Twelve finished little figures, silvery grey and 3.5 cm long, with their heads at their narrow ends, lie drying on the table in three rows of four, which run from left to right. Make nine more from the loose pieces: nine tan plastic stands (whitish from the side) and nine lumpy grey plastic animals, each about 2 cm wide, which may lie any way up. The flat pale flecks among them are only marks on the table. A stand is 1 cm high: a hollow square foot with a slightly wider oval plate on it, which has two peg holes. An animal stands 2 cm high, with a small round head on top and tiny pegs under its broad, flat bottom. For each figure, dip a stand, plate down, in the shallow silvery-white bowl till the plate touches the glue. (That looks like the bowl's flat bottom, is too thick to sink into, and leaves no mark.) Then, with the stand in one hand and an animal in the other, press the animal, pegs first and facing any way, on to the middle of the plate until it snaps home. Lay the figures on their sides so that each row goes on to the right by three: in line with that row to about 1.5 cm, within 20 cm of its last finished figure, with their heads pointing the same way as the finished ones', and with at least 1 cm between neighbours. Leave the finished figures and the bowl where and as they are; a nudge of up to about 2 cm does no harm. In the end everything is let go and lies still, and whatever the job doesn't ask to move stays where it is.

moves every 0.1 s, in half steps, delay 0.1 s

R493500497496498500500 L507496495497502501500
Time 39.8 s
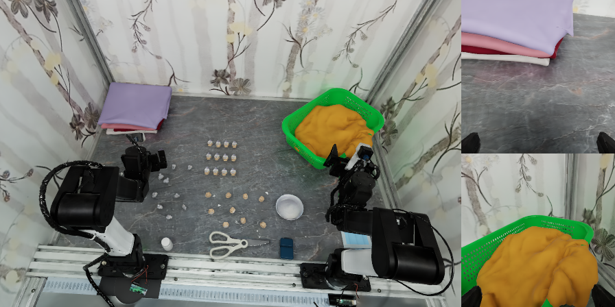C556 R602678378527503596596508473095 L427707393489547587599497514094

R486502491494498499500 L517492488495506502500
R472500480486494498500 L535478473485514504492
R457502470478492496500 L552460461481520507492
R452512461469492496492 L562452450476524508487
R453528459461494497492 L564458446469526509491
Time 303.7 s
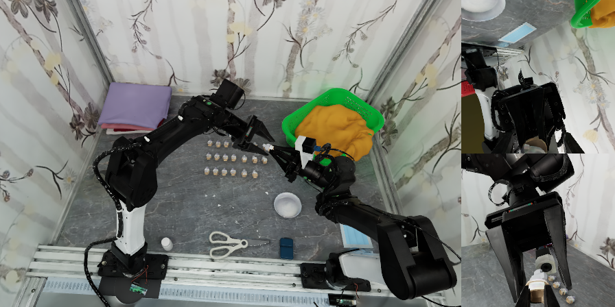C556 R534659365415490552553499585013 L533660366586542470545466583038

R502512501 L464494514
R500510500 L447488517504500502500
R503506499498502499500 L429494508513502502500
R505506498496504498500 L419502492521506503500
R506506496496504498500 L428506479522508504500
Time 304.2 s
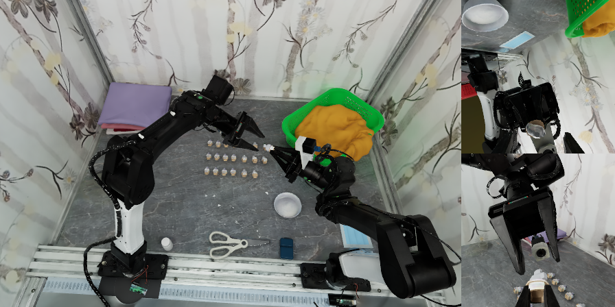C556 R534660365416491553554500584013 L524661370585545474544466583038

R507516499493512497500 L426516469527510509500
R507524499490518493500 L424526468534510512500
R506528501486520491500 L426536473533508514500
R502540505483526489500 L423540476540508517500
R499554511477532487500 L421540480548510521500
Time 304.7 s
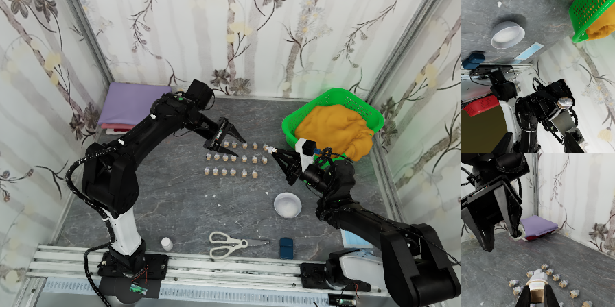C556 R536663365421495561560503580013 L511663366583550477548456576038

R499568515472538484500 L417542478552512525496
R506570520470544483500 L415542479553512528500
R510566520472548484500 L416544481554514531495
R515566520472550484500 L415548483553516532500
R516564521474550485500 L418548485552518534500
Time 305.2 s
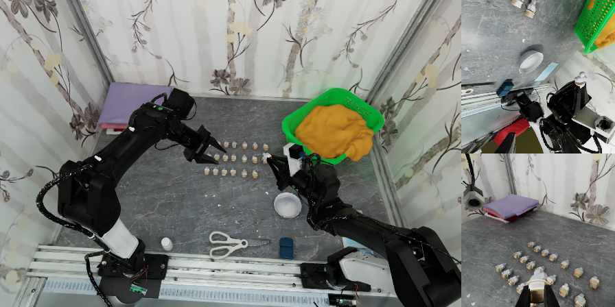C556 R534676367437514576577509563013 L495668361575565491558441556034

R518564522474552485500 L422546487550520535500
R516562523475552488500 L426544488549520537500
R513550524478552490500 L427542489549522537500
R511536528482554491500 L427542491548522539500
R510530529486554493500 L426540493547522541500
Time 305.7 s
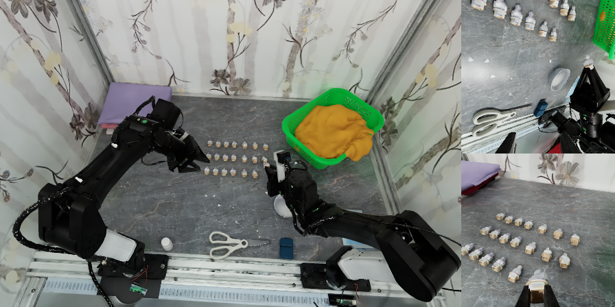C556 R535692368463536586593508537013 L482674358563577504573439531033

R510532525486556493500 L427538496546524542500
R512538521484556492500 L426538497545524544500
R513540520486554493500 L428536498543524545500
R513544520486552493500 L427536500543524545500
R515552520489542495500 L428534501542526547500
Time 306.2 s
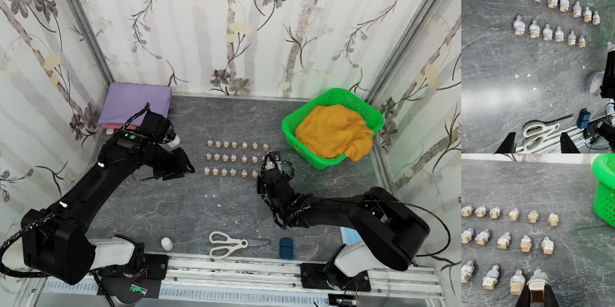C556 R535700372490547588600503509013 L471679354549586515586449509033

R512554521495530497500 L431530504540524546500
R510536516498520499500 L449522509531518537500
R501524516504512502500 L450520511528518538500
R492508521508506506500 L450522511528518538500
R488506521508504506500 L454522509525518536500
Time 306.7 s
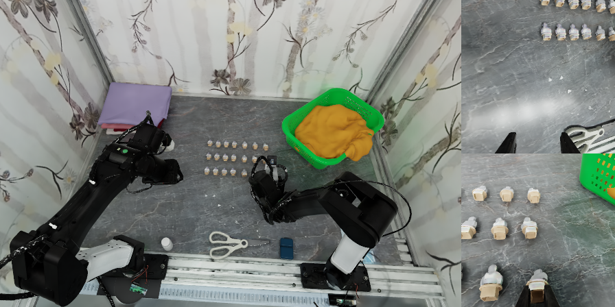C556 R538713374508554584600497492013 L461683352533590527594469487033

R489498517508502506500 L458518509524516534500
R490492515506502505500 L463512511521514530500
R494494513505502504500 L466512510519512529500
R493496510 L468512511516510526500
R494498508 L472510511516508523500
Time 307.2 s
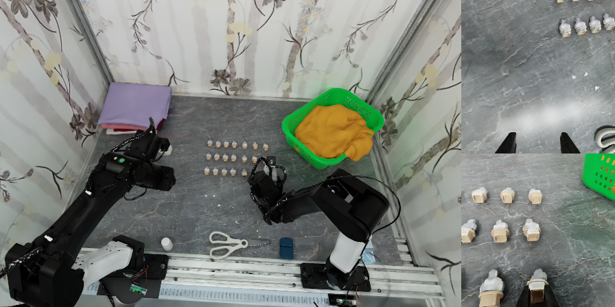C556 R538715375508552585600499491013 L455686351523591533596485477033

R494498508 L472512511516508523500
R495496506 L472510511516508523500
R495496506 L479508512513506520500
R495496506 L485504513510504516500
R495496506 L489504513509502513500
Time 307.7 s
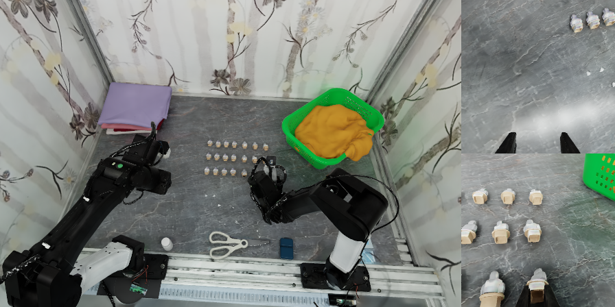C556 R537715375508552585600499491013 L451687350517591537596494472033

R496496505 L491504514508502511500
R497496505 L491504514507502508500
R498498504 L492504512507500508500
R498498504 L493504510505500507500
L494502508505500504500
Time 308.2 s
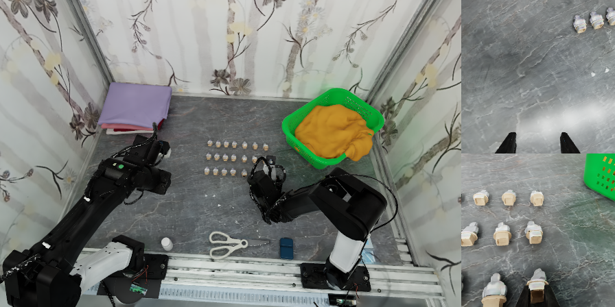C556 R537715376508552585600500491013 L451687351515591538595497470033

L497500505
hold
hold
hold
hold
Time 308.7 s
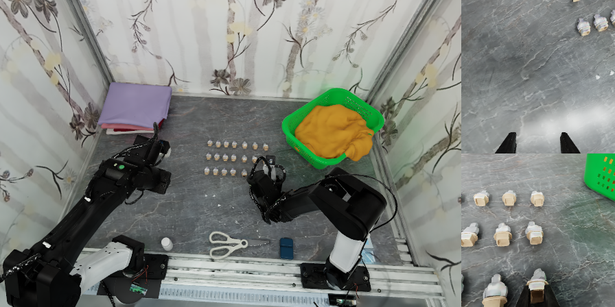C556 R537715376508552585600500491013 L450687352513591540595500470033

R500498500500500500514
R500498500500500500514
R500498500500500500509
hold
hold
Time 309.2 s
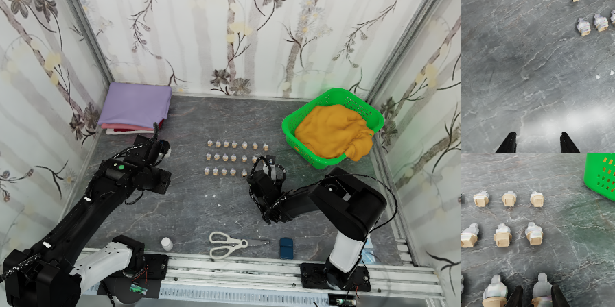C556 R537715376508552585600500491026 L450687352513591540595500470033

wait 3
R498488495
R496476489
R490452480494496499500
R485428471488494501500
R475420459478488500500
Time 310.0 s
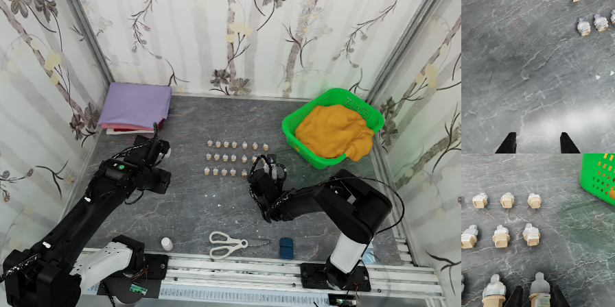C556 R537711376509553585599500490026 L450687352513591540595500470033

R470432448465484499500
R471454435452478494500
R473470427443474490500
R476478422441472489500
R477478420440472491500
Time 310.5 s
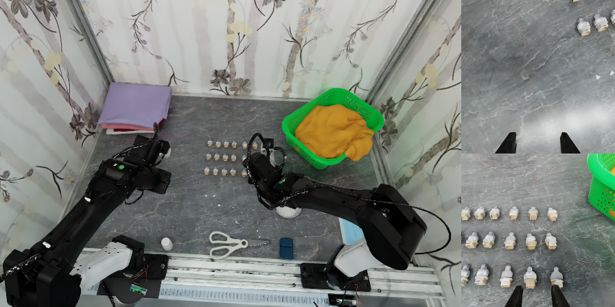C556 R531693372502562579600503496026 L450687352513591540595500470033

R486490427450476494500
R492496434459480493500
R499510446470486494500
R500510458479490497500
R497508470487492500500
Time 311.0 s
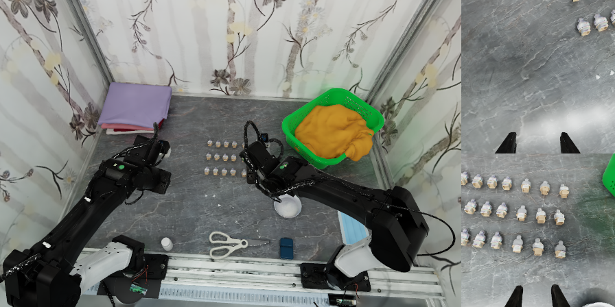C556 R528688365497579562600499506026 L450687352513591540595500470033

R494504475490492502500
R493502479492494503500
R493500481493494501500
R494498484495494502500
R495496491
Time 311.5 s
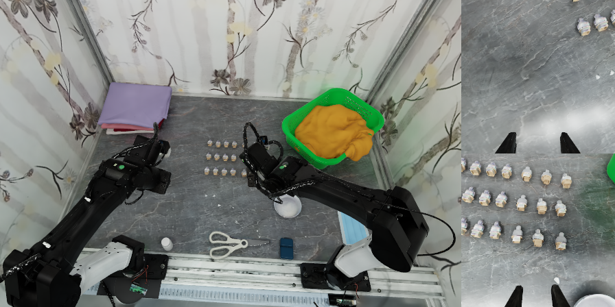C556 R528689362496582558600499508026 L450687352513591540595500470033

R497494496
R498496499
hold
hold
hold
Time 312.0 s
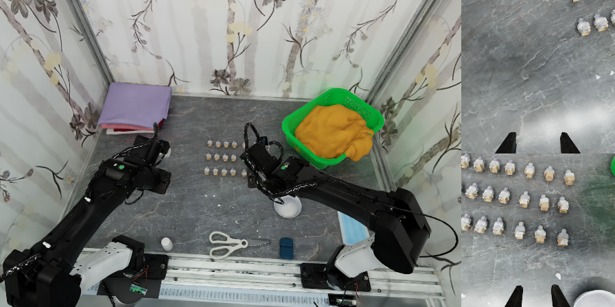C556 R527689361495582557600500509026 L450687352513591540595500470033

hold
hold
hold
hold
hold
